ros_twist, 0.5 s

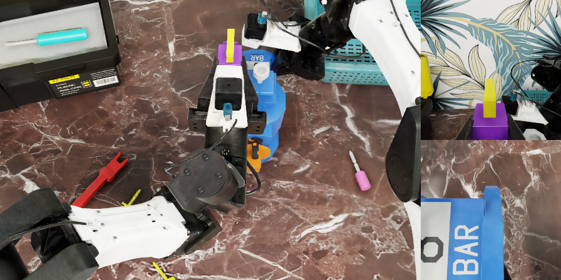R 482 -105 93, 3 54 -84, 100 -6 -1, 9. L 387 -21 255, 98 -6 18, -6 -100 -1, 32. Camera 7 -2 857, 41 1 -91, 0 -100 -1

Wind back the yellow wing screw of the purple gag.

right_twist: {linear: {x: 0.000, y: 0.000, z: 0.000}, angular: {x: 0.00, y: 0.00, z: 0.00}}
right_gripper: {position: 0.000}
left_twist: {linear: {x: -0.002, y: -0.023, z: 0.002}, angular: {x: 0.00, y: 0.00, z: 0.00}}
left_gripper: {position: 0.000}
